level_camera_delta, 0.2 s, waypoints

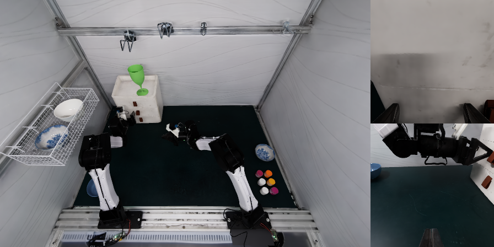R -137 755 492, -99 14 5, 5 1 100, 0. L -390 725 662, -2 9 100, 100 -1 2, 69. Camera 851, -1 79 62, 100 1 0

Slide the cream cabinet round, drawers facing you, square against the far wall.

R500500500500500500500 L512516506494504501501
